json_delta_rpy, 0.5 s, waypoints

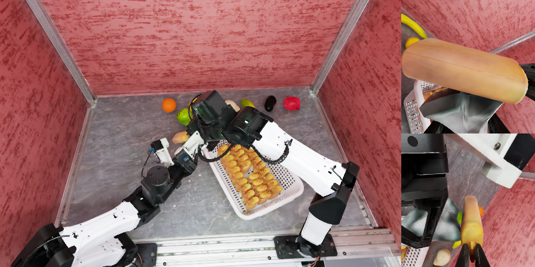R 296 65 289, 42 53 -73, 44 59 68, 5. L 276 62 222, 82 -57 -8, -21 -44 87, 41. Camera -107 44 890, 56 -1 -83, -5 -100 -2

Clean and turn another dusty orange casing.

{"right": {"position": {"x": -17.1, "y": -20.2, "z": 3.4}, "rotation": {"roll": 1.8, "pitch": -1.9, "yaw": 0.5}, "grip": 0.00}, "left": {"position": {"x": -0.8, "y": -0.5, "z": 1.2}, "rotation": {"roll": -0.2, "pitch": -0.1, "yaw": 0.5}, "grip": 0.34}}
